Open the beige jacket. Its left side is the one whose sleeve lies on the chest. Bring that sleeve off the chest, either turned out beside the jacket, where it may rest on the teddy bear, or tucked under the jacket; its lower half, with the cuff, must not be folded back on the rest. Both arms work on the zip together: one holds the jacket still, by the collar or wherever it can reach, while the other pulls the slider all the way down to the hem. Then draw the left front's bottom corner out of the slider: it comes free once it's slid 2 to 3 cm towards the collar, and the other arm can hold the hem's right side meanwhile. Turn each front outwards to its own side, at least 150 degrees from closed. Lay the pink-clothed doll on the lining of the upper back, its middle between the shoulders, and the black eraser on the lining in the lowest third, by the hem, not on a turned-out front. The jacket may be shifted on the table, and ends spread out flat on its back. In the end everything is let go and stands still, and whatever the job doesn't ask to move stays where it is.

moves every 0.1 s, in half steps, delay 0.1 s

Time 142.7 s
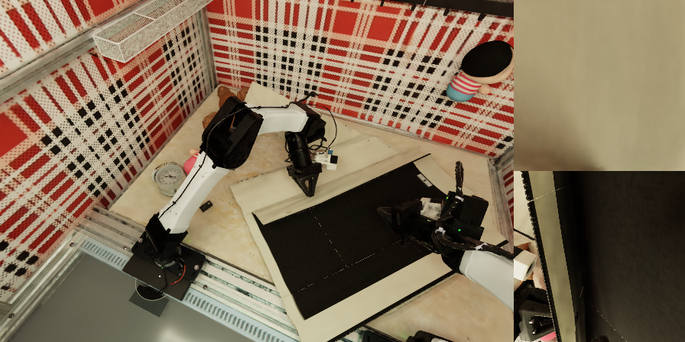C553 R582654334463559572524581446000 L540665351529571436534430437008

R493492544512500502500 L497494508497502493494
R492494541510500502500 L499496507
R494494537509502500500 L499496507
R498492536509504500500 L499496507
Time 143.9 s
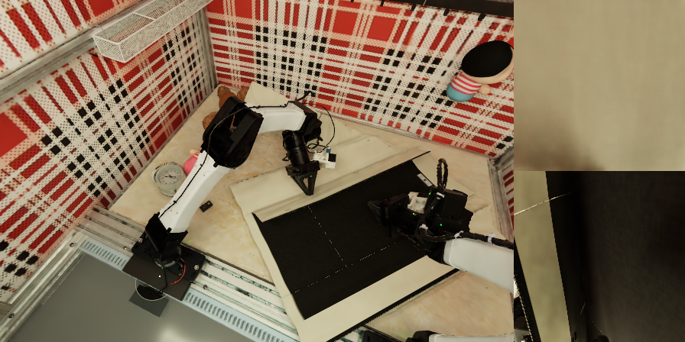C553 R580658340463557573524582449000 L539664352530569434531427438007

R502484521505502502500
R501488517
R500492511
R499498503
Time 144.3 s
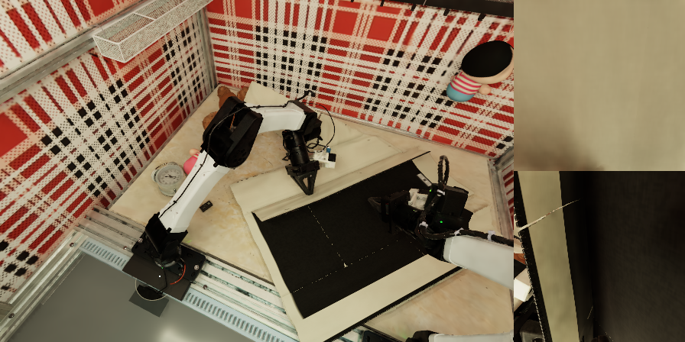C553 R580656343463554575523584451000 L539664352530569434531428438007

hold
hold
R490510517
R481520537
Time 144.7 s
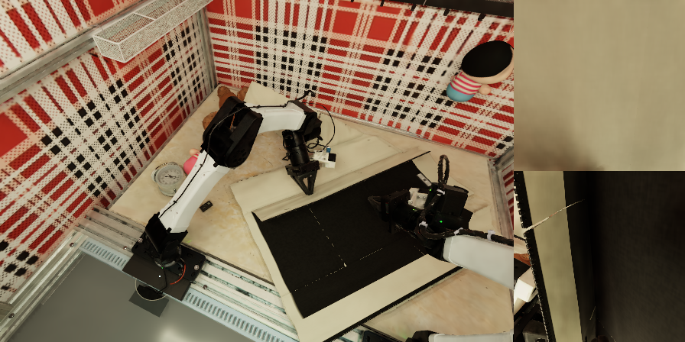C553 R580656343463554575523584450000 L539664352530569435531428438007

R484518533
R487512536
R492506536505504498500
R490508542
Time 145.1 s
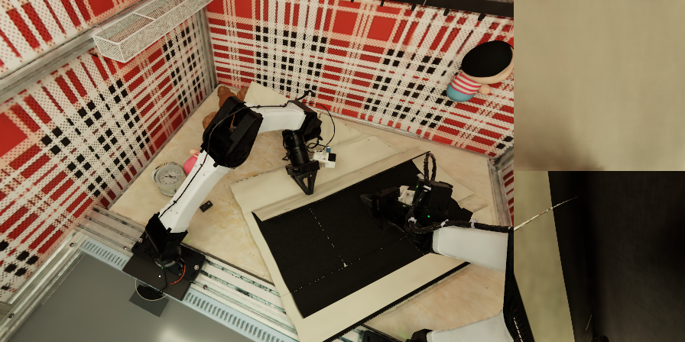C553 R576660348462555574523583449000 L539664352530569435531428438007

R493506529
R497504523
R498502520
R496504521
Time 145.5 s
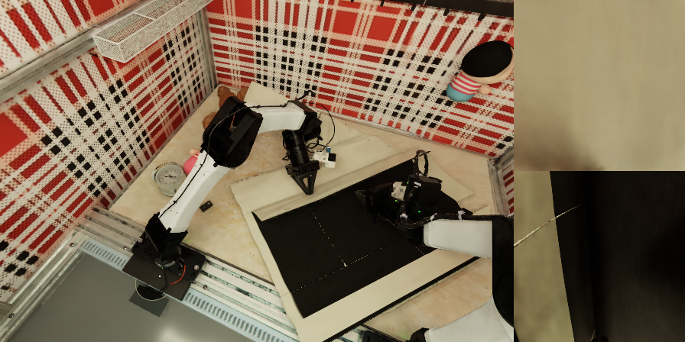C553 R574662352463555575523584450000 L539664352530569435531428438007

R495506518
R496506517
R495506518
R495506518
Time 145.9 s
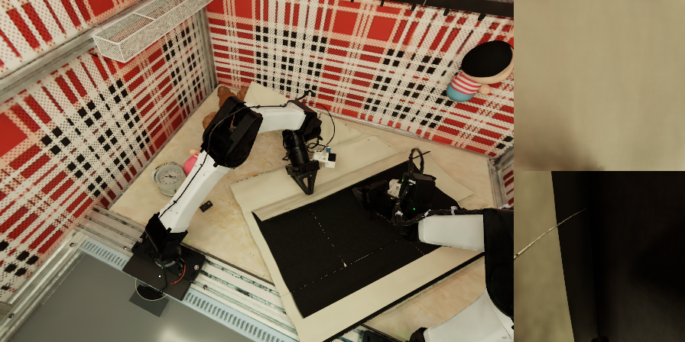C553 R573663355463555575523584450000 L539664352530569435531428438007

R498504512
R501502506
hold
hold
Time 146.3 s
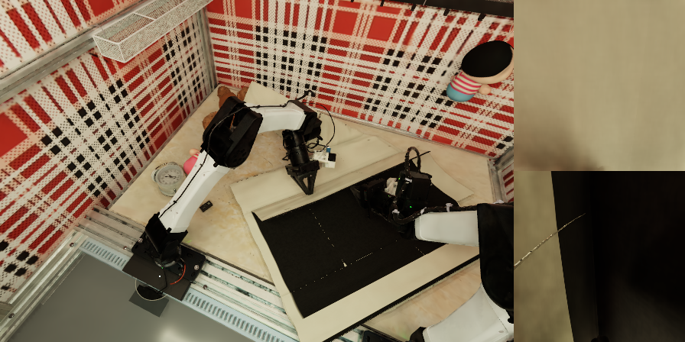C553 R573663357463554575523584451000 L539664352530569435531428438007

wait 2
L500498500500500500536
L501496502500500500536
L499494503500500500525
L497492497
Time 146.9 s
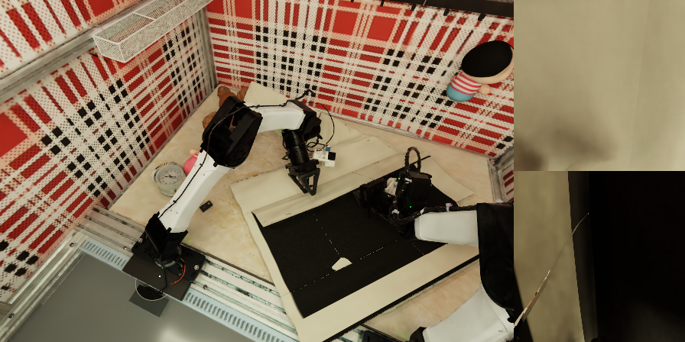C553 R573663357463555575523584451000 L540664354531570436531429437042

L488478507
L481462521
L471444534495502504500
L459438535492504506500
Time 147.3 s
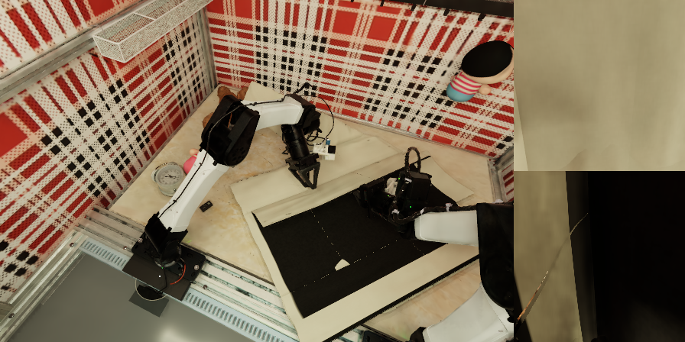C553 R573663357463555575523584451000 L540659360535571439530430435042

L457450517489506509500
L440454498492506517500
L425454483497504523500
L425450478501504522500
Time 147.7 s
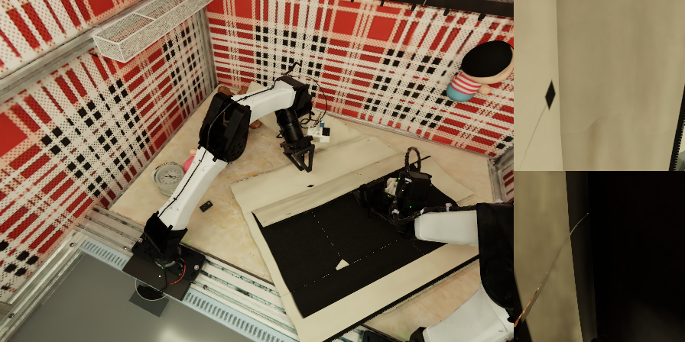C553 R573663357463555575523584451000 L534655367534573441534432435042

L417432475511502521500
L412426473518498521500
L412434469519496522500
R496480506 L412442473523494523500
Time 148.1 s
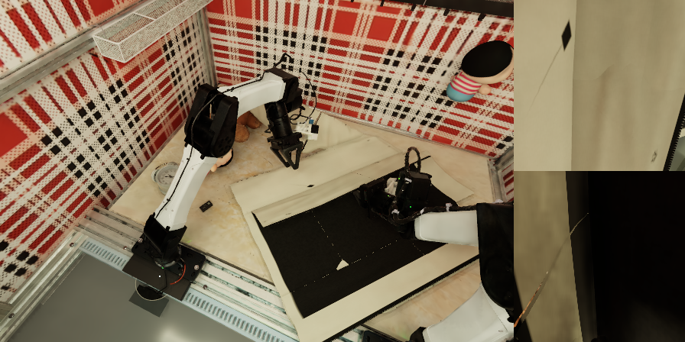C553 R573663357463555575523584451000 L522647366528581448541441431042

R493460514 L415450480527492523500
R492450517 L418460483527492521500
R485444522 L417460484528490520500
R483442525 L412462484529490522500
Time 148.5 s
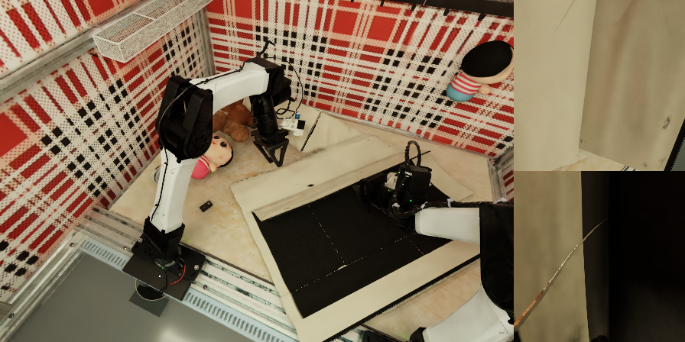C553 R572658361463554576524584452000 L510641364522589460549455425042

R482452523 L416466482528490520500
R479460527 L414476478527492521500
R478470529495502502500 L411486476526492519500
R477474532495502502500 L410494474524492520500
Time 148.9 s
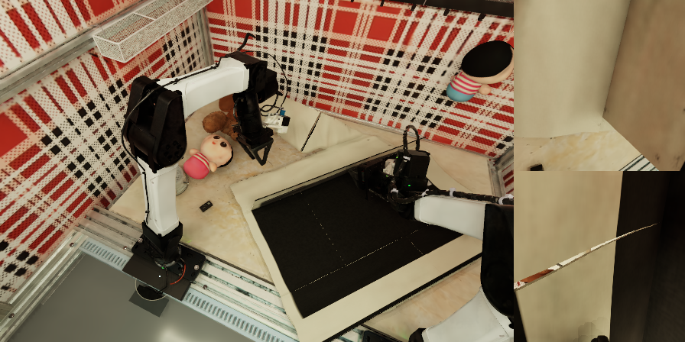C553 R569651366463553576524585453000 L499638362516595473556469423042

R476490535493502503500 L411506471521494517500
R478510534488502503500 L415518470519494514500
R478520534487502501500 L414528468518496512500
R485520520487502501500 L439520476515498509500
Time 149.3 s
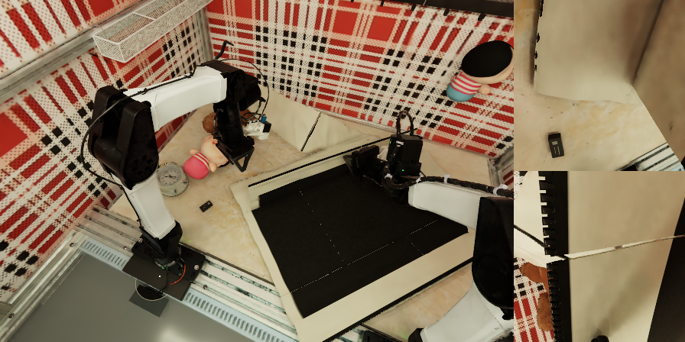C553 R565647375462551577524586454000 L483641357508598483562481424042

R483520521489502500500 L445520478515500509500
R483522525492502501500 L442528477517500508500
R479526533492502501500 L431536467516500511500
R483526525492502501500 L443526475512502508500
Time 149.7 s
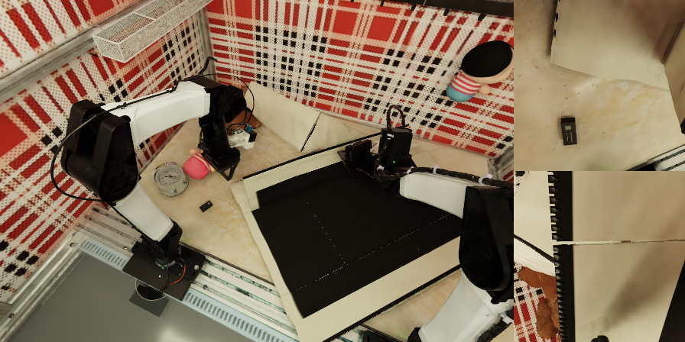C553 R562648380462552576524585453000 L473646353504599489566489426042

R486522519494502501500 L455518482513504505500
R489520516494502501500 L461518484511504506500
R491520515494502501500 L460520478509504507500
R490522513494502501500 L465516480507506506500
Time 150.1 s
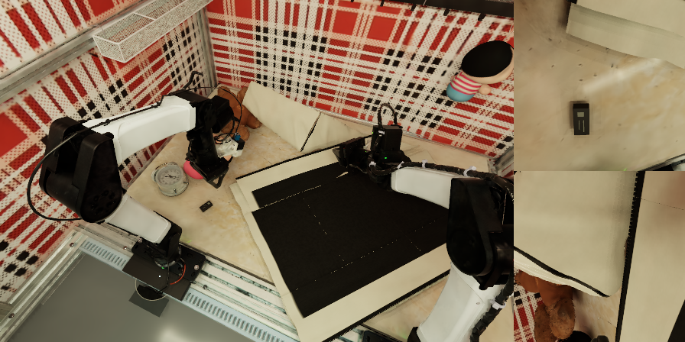C553 R560650384462553576524585453000 L467649351503600495568494427042

R491520508494502501500 L471514484507506506500
R492518506494502501500 L476512484504506505500
R493516505 L478510484504506505500
R493514505 L478508485503506503500
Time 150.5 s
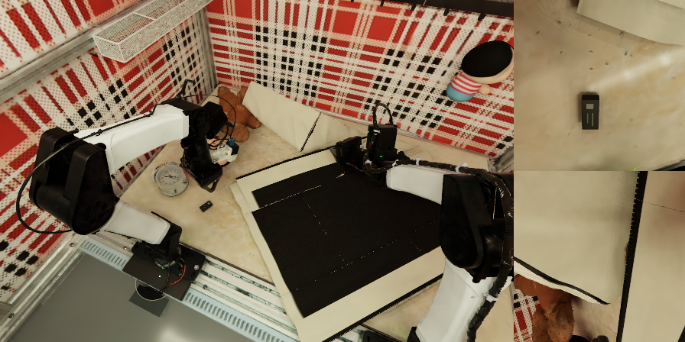C553 R559652386462553576524585452000 L464651350501600497568497427042

R495516504 L479508483503506503500
R493516505 L479508483503506503500
R495516502 L485506485502506504500
R496514500 L488504488502506504500
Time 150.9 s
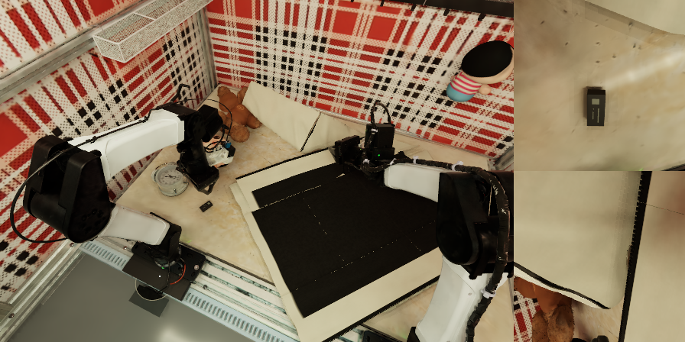C553 R559652388462553576523585452000 L461652349501600499568499427042

R498512496 L493502488500506504500
R498510496 L493502488499506503500
R498510496 L494502487499506503500
R498510496 L494502487499506503500
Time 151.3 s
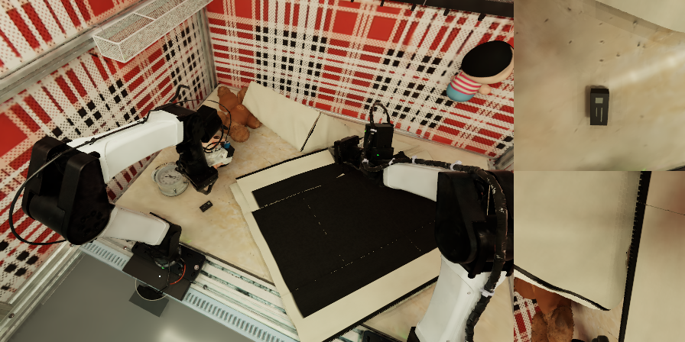C553 R558653388462553576523585452000 L461652349500600500568500427042

R498508496 L494502487
R498506496 L496500491
R499504498 L499500492
L499500494
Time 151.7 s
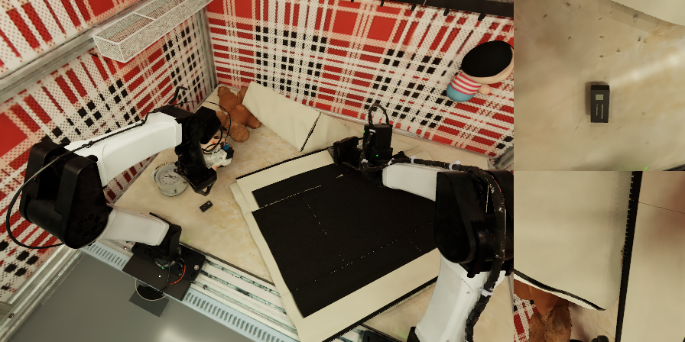C553 R558654387462555575523584451000 L460652348500600501567501426042

L499500494
L500500496
hold
hold
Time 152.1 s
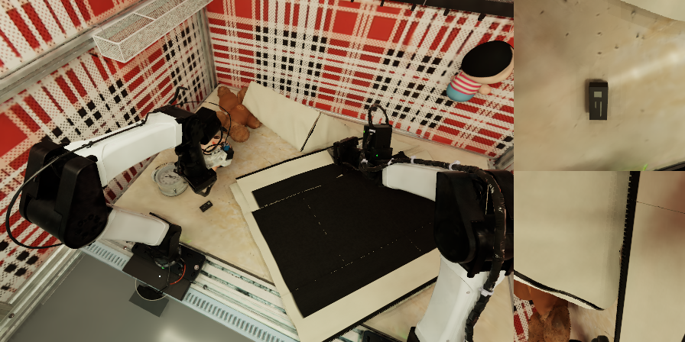C553 R558654387462555575523584450000 L460652348499600500567500426042

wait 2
R507474486499496492500
R515448474495494485500
R520422461495490478500
R519414468500492480500
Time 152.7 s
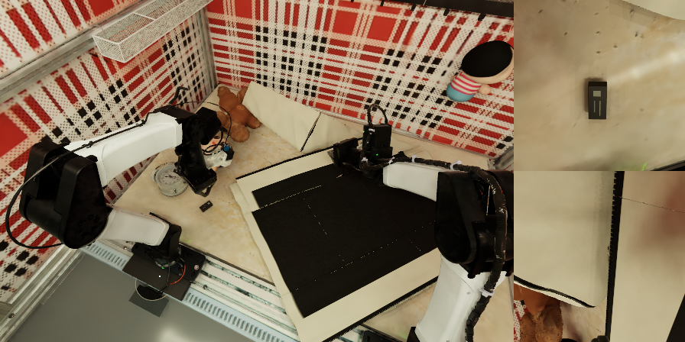C553 R558654385463559571526580447000 L460652348499600500567500425042

R523404462501490478500
R529418450496490476500
R537426434491488474500
R533442446493490479500
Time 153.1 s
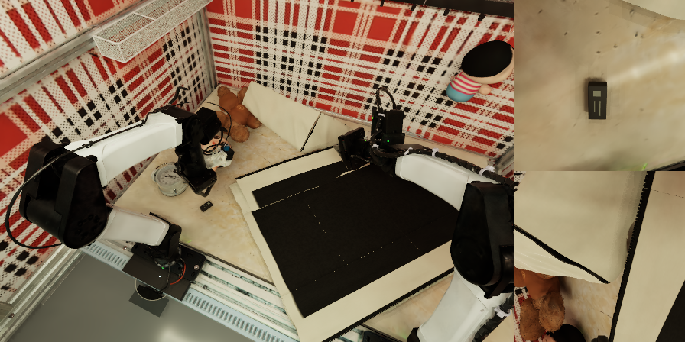C553 R560642381465563569536577447000 L460652348499600500567500425042

R540452437495490478500
R544464426493490475500
R550468410492488473500
R542476425494490476500
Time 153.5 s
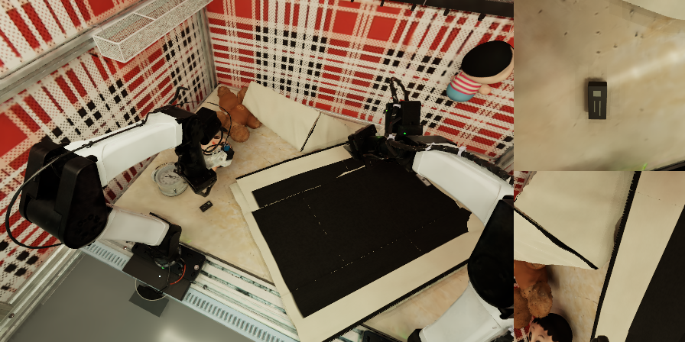C553 R565635373469569566545572447000 L460652348499600500567500425042

R543484423492490477500
R544494415490488476500
R551498401486488473500
R542492421490490478500
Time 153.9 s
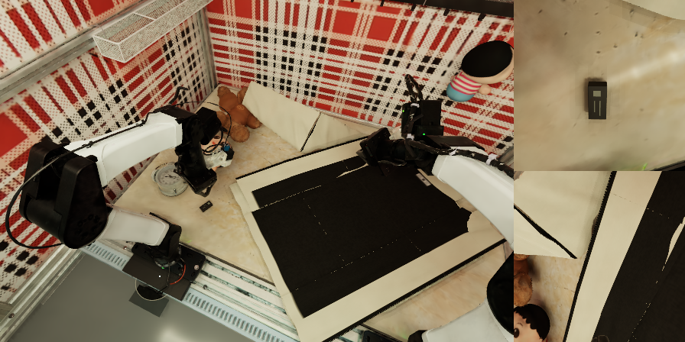C553 R571632364473574562554565446000 L460652348499600500567500425042

R540488421492488477500 L498524501
R541494414490488476500 L499550503
R548496400489486474500 L497570503
R538494418491490480500 L503554512
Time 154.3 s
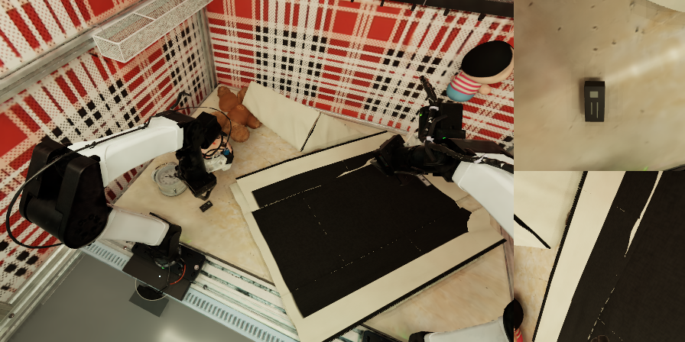C553 R578629352480579558564556447000 L459658345498600497567499425042

R538492418490488478500 L506544519505500496500
R539496415488486477500 L508538523507500495500
R546498401486486473500 L505546517505500496500
R536500417489488479500 L504536514
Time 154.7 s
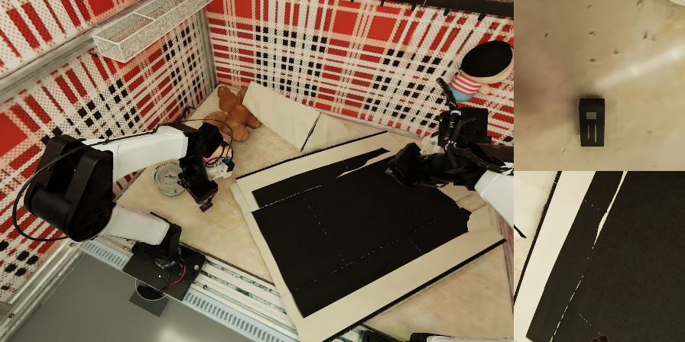C553 R583627344484582555570549448000 L459664346498600497566499425042

R535498415489488479500 L503530516505500498500
R538500412486486478500 L504526518505500498500
R544500400485486476500 L502530514
R532500418488488481500 L500524511
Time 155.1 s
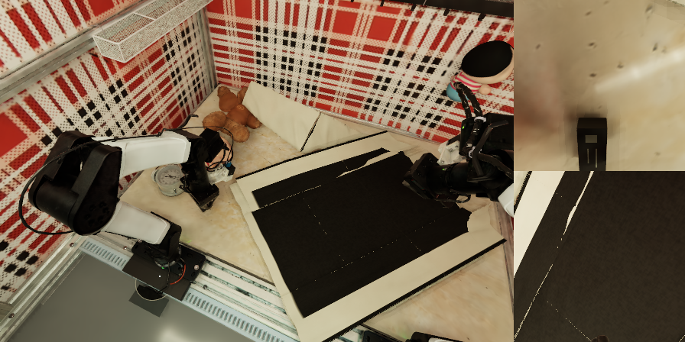C553 R591625332492586551577538449000 L460670346498600498566499425042

R530500415488488481500 L500522511
R533502411487486480500 L501522513
R541502399485486476500 L500526511
R528502418488488481500 L500520509
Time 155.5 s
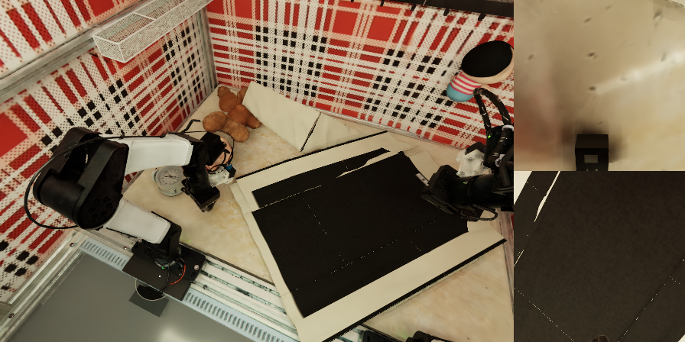C553 R597623322499588548582528451000 L460673347498600498566499425042

R526502419487486480500 L500512509
R530504415485484480500 L500506509
R535502406484486479500 L499504507
R526502419488486481500 L498504505
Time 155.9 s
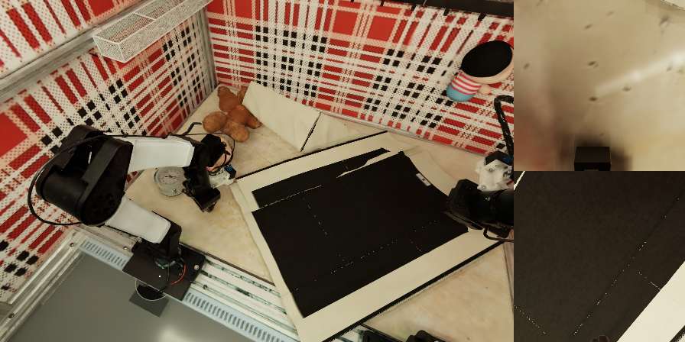C553 R604621312507589545586517453000 L460674347499600499566500425042

R516504427487486484500 L498504505
R513508435488486488500 L497504503
R513510440486488489500 L499504503
R509508446490488491500
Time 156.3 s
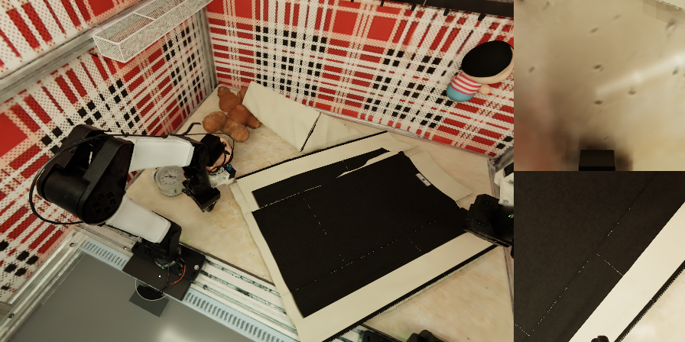C553 R607619305512590542589509455000 L460674348499600499567500425042

R503508453491490493500
R502508460493492494500
R499508463493492494500
R498510466494492496500
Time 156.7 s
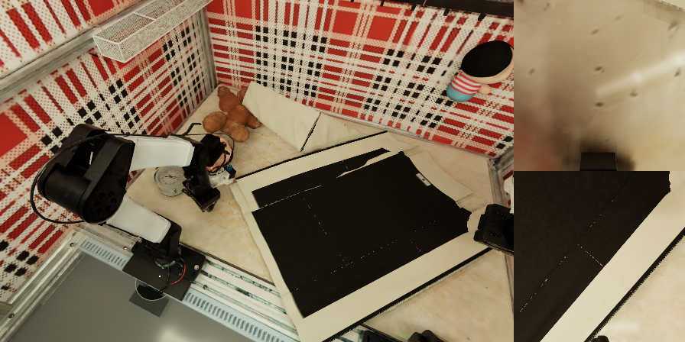C553 R610619300515590540591503458000 L460674348499600499566500425042

R500510465494494496500
R498510466494494496500
R496510471495496498500
R492510477496496500500
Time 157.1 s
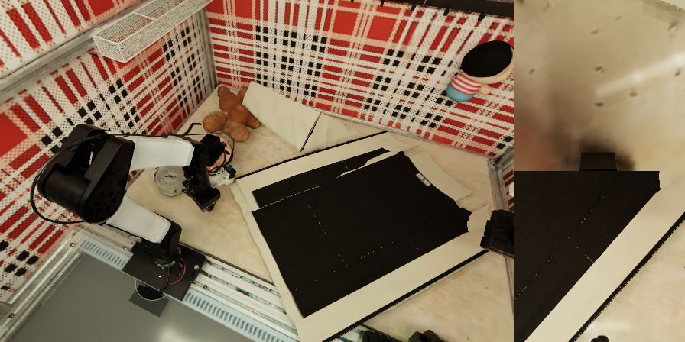C553 R611618298517590540591500459000 L460674348499600499566500425042

R492512482495496502500
R490512482
R491512484
R491512484
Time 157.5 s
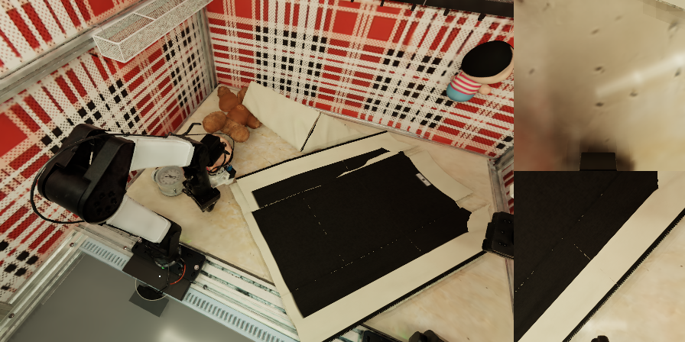C553 R611618297517590539592499460000 L460674348499600499566500425042

R492510486
R493506490
R495500498
hold
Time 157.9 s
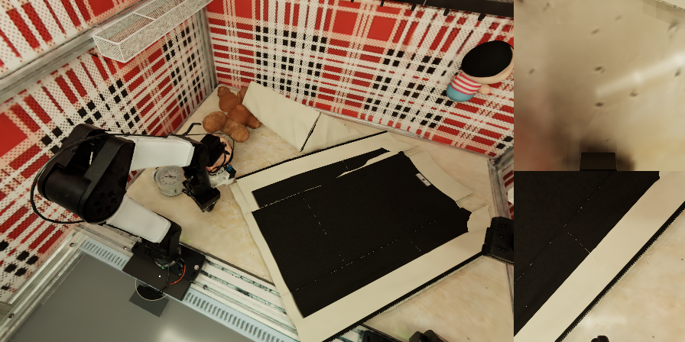C553 R611620295517591537592499461000 L460674348499600499566500425042

hold
hold
hold
hold
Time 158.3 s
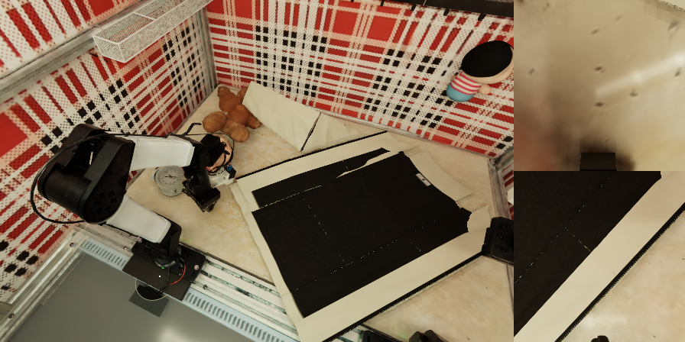C553 R610620295516591538592500461000 L460674348499600499566500425042

hold
L500500500502500499467
L500500500500500500467
L500500500500500500483
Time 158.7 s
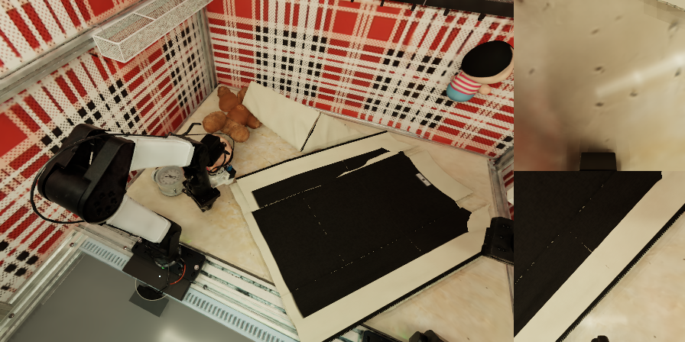C553 R610620295516591538592500461000 L460674348499600499566500425017

L500500500500500500493
L500500500502500499493
L500500500500500500493
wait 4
L500462500502506499490
L500424500502510499490
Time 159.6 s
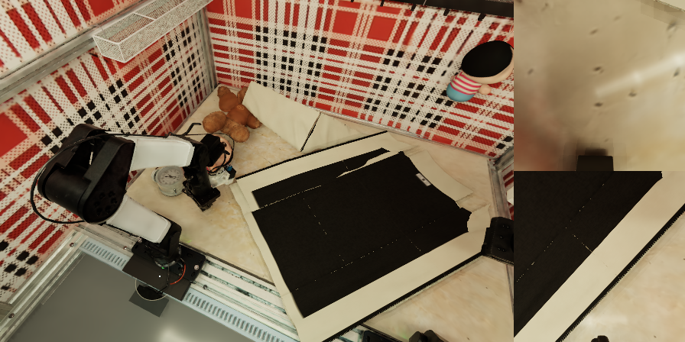C553 R610620295516591537592500461000 L460674348499600499566500425017

L527400492502514499490
L553396481500516500490
L570436461493516503490
L572470449490508507490
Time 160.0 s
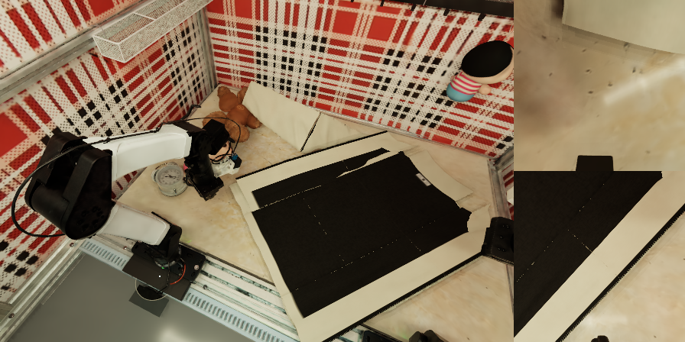C553 R610620295516591537592500461000 L466661349501600504559502420017

L571492454492500506490
L550496469493496505490
L557492480498494501490
L568492481500496500490
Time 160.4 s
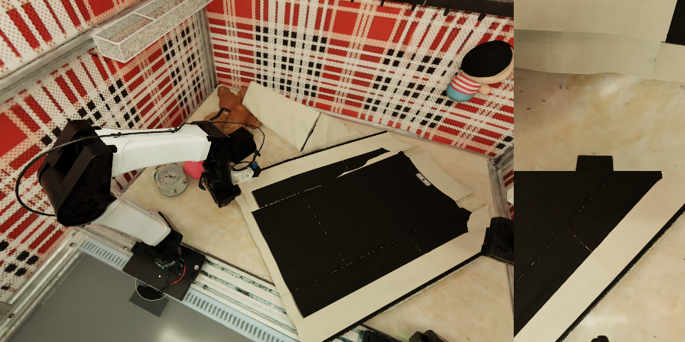C553 R610620295516591537592500461000 L477659342498600500554501416017

L586492473500500500490
L566494482
L567494484501496497490
L573494483501498497490
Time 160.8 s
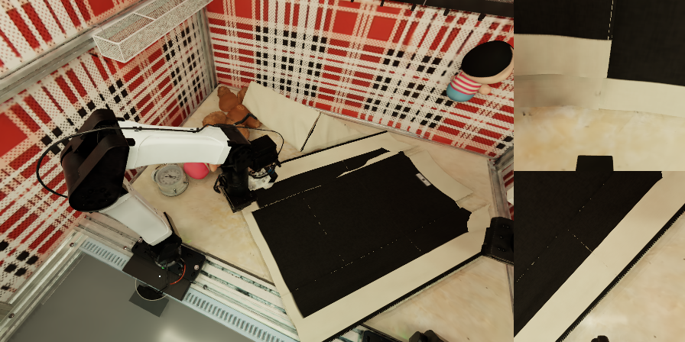C553 R610620295516591537592500461000 L487659338497600499551501414017

L592494475501502497490
L573494481
L571494482500498496490
L574496481500500496490
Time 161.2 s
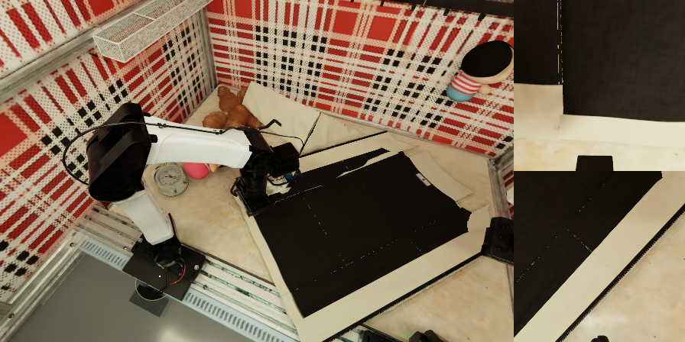C553 R610620295516591537592500461000 L499659335497600500548501412017

L589496474501502497490
L570498476
L568496477499502498490
L571496478499502498490
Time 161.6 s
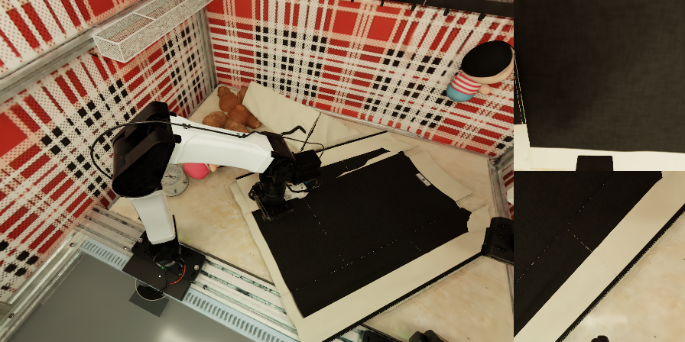C553 R610620295516591537592500461000 L510659331498600500545501411017

L586496473500504500490
L565498474
L551516476499502503490
L537528480497500503490
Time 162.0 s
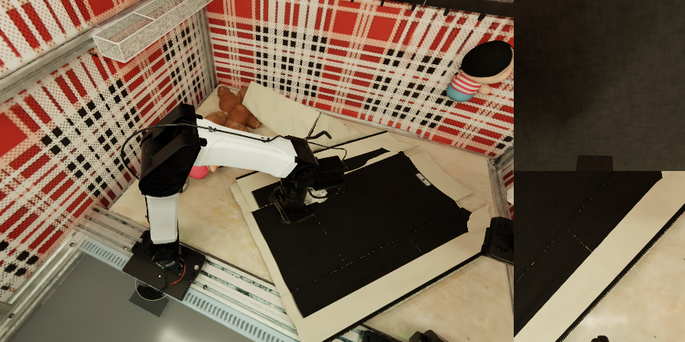C553 R610620295516591537592500461000 L522659329500600501542501409017

L540534481497502503490
L534536483
L526532489
L518528492
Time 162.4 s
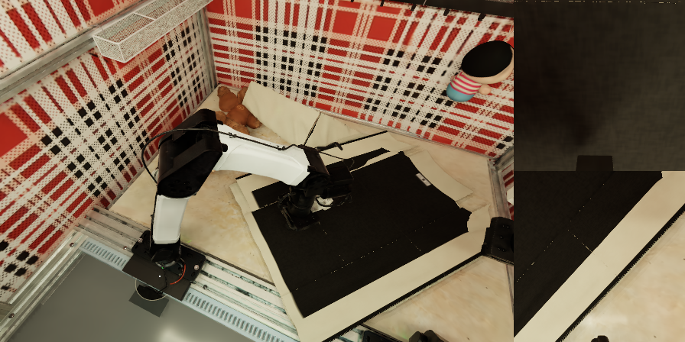C553 R610620295516591537592500461000 L526665327497600500541501409017

L512528493
L505530491
L503530492
L503528492
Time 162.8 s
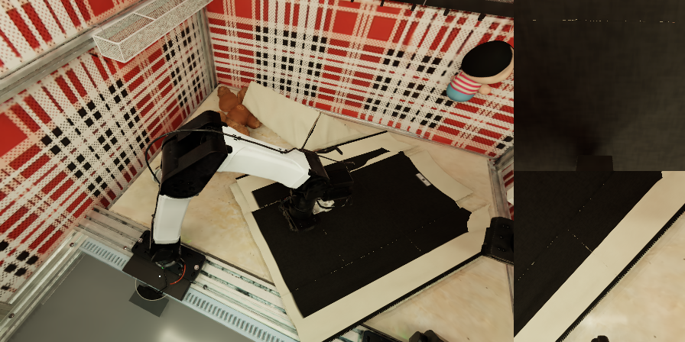C553 R610620295516591537592500461000 L527668327499600500541501409017

L503528492
L502528490
L502522490
L502516490
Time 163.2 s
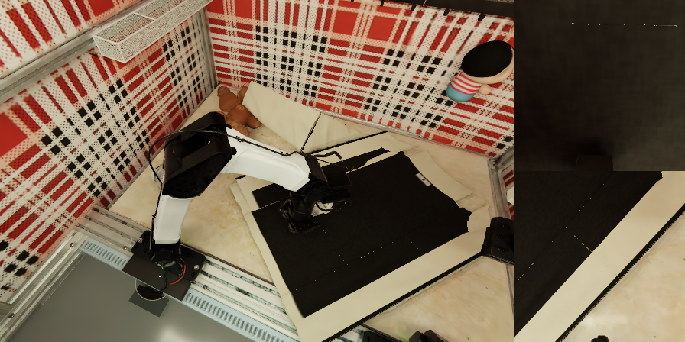C553 R610620295516591537592500461000 L527670327499600500541501409017

L503512492
L500512491
L500512491
L499510492
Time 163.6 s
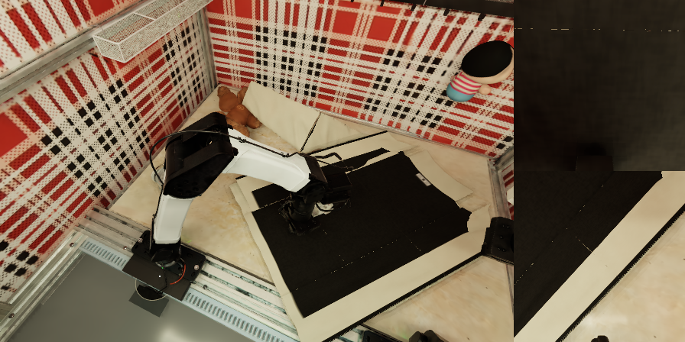C553 R610620295516591537592500461000 L527671327499600500541501409017

L499506494
L499506494
L499506494
L498506495
